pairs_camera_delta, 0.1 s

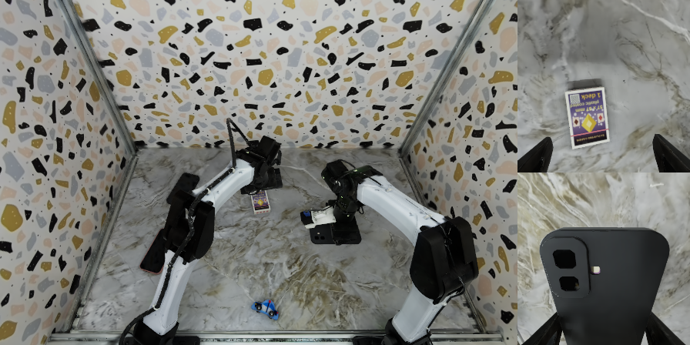R 233 175 868, -1 66 75, -2 -75 66, 74. L 13 45 994, 12 29 95, 98 -18 -7, 89. Camera 889, 1 -65 -76

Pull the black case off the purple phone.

R: rotation rx=+0.1 ry=+0.0 rz=+0.0 grip=-11 | L: position x=-1 y=+10 z=+13 rotation rx=-0.1 ry=-6.7 rz=+0.6 grip=+1
